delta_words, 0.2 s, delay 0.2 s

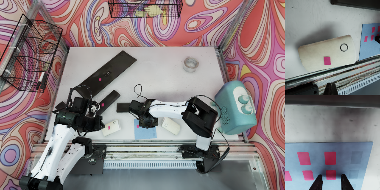R 25 928 286, 1 100 -1, 100 -1 5, 25. L -214 833 254, 44 89 13, 90 -44 3, 0. Camera 945, -1 89 46, 100 1 0

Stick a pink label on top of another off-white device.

R down 6 away 2 tipaway 0 close 1 L right 0 tipaway 0
